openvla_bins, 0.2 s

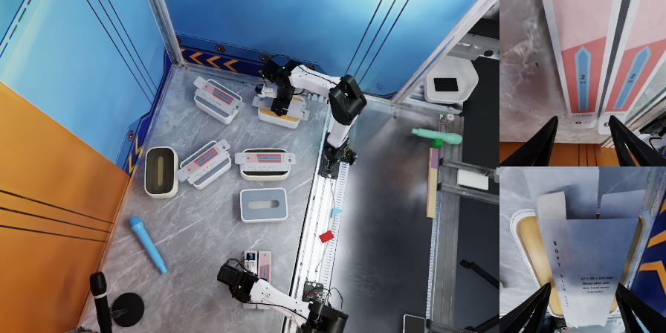R 135 -258 1355, 2 26 96, 31 -92 25, 88. L 1 444 1166, 2 44 90, 100 3 -4, 71. Camera 1299, 0 -29 -96

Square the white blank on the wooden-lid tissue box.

128 128 128 128 129 128 217 129 125 116 128 128 128 209
